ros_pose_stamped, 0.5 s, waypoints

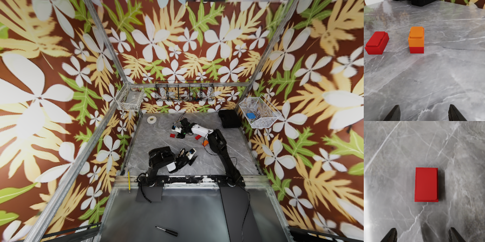R 396 109 50, 12 58 -80, 98 -22 -1, 53. L 202 -39 46, 60 -72 -35, -77 -64 0, 51. Camera -138 52 922, 64 2 -77, 0 -100 -2
right_pose: {position: {x: 0.3964, y: 0.1085, z: 0.0497}, orientation: {x: -0.742, y: -0.593, z: -0.242, w: 0.198}}
right_gripper: {position: 0.0529}
left_pose: {position: {x: 0.2016, y: -0.0392, z: 0.0463}, orientation: {x: 0.745, y: -0.350, z: 0.515, w: 0.240}}
left_gripper: {position: 0.0505}

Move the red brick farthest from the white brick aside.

right_pose: {position: {x: 0.3970, y: 0.1115, z: 0.0570}, orientation: {x: -0.741, y: -0.591, z: -0.247, w: 0.203}}
right_gripper: {position: 0.0542}
left_gripper: {position: 0.0513}
